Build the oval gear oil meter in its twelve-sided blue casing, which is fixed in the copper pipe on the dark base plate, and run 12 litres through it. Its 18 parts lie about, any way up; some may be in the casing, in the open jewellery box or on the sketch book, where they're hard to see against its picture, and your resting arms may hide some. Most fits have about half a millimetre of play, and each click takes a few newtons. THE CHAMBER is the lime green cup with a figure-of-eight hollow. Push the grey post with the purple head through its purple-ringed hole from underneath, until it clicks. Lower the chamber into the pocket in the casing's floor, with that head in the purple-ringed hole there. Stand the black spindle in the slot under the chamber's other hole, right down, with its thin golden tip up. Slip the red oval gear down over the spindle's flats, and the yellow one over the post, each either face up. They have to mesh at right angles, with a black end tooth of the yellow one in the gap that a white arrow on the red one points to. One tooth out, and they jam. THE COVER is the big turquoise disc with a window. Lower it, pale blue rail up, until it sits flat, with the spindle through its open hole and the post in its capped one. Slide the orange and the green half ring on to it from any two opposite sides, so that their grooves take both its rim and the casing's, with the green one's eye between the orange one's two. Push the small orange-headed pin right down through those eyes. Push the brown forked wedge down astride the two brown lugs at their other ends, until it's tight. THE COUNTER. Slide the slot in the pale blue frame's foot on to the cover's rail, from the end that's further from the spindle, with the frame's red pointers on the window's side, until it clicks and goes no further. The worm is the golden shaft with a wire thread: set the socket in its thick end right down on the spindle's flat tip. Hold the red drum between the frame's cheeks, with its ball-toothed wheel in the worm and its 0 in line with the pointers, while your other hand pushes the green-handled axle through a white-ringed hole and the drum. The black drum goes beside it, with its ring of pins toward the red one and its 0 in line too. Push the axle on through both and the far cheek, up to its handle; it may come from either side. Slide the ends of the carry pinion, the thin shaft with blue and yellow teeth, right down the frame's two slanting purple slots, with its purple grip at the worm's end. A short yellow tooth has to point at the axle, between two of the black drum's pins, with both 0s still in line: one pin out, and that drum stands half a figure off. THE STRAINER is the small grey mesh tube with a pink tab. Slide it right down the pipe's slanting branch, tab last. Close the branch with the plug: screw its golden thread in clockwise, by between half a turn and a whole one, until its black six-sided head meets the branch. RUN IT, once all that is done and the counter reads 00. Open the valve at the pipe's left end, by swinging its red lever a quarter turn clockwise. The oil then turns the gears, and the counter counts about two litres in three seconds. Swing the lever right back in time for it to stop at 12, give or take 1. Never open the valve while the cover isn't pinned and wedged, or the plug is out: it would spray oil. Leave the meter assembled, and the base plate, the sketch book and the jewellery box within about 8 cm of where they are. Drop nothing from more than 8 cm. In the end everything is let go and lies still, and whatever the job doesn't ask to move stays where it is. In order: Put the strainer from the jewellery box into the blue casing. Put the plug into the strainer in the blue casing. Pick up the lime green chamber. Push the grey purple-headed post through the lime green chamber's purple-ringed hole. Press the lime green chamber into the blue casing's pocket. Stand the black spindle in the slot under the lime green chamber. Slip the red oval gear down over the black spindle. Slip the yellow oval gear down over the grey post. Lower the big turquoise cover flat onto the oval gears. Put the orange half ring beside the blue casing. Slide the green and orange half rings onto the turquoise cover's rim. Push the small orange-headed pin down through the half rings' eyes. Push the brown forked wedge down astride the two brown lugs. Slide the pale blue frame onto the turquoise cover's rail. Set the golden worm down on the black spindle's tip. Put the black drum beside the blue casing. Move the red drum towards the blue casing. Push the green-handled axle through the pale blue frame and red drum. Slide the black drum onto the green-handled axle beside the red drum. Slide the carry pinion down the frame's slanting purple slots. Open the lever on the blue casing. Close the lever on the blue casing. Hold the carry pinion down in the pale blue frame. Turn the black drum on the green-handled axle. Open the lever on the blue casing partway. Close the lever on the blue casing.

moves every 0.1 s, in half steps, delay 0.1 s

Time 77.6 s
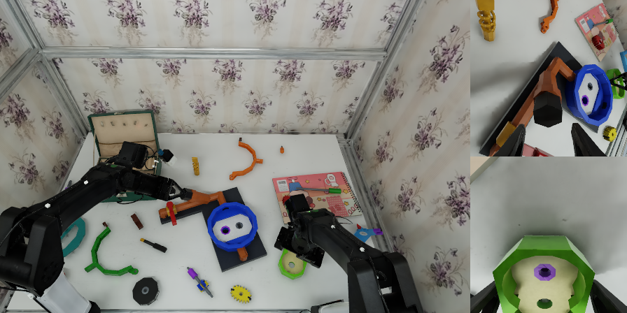C550 R549715329504600507588499453088 L457686370566571523570451448048

R499502506
hold
hold
hold
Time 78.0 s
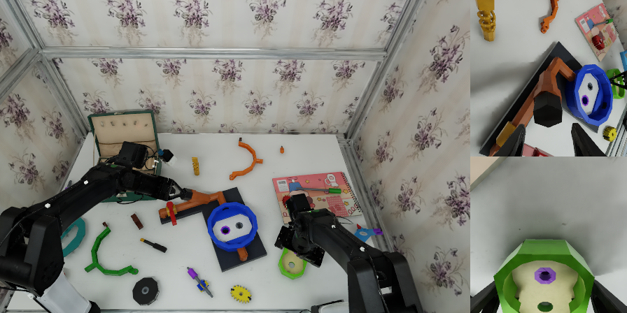C550 R549715330504600508588500452088 L457686370566571523570451448048

hold
hold
R499500498500498500486
R500500497500498500486
